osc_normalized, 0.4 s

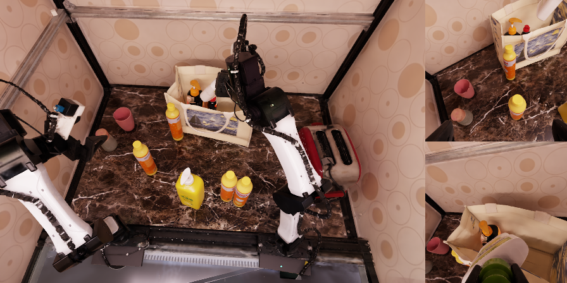R 403 -53 455, 84 29 -46, 20 -95 -24, 29. L 216 316 424, 77 -35 -53, -50 -86 -15, 95. Camera -119 -42 977, 50 3 -87, 6 -100 0

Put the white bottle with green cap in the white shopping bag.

[0.277, -0.142, -0.525, -0.167, 0.310, -0.164, 1.00, 0.000, 0.000, 0.000, 0.000, 0.000, 0.000, -1.00]
